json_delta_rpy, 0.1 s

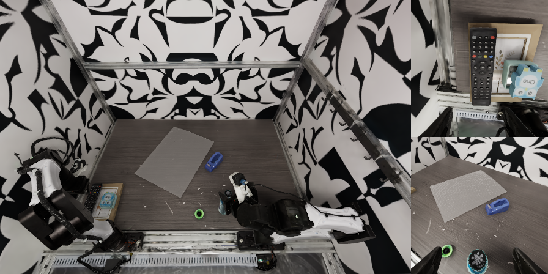R 130 -159 264, 77 44 -46, 50 -87 0, 79. L 168 476 154, -3 6 -100, 5 -100 -7, 58. Camera -129 -56 887, 63 -2 -77, -1 -100 1

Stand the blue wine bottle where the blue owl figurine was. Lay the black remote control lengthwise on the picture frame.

{"left": {"grip": 0.64}}
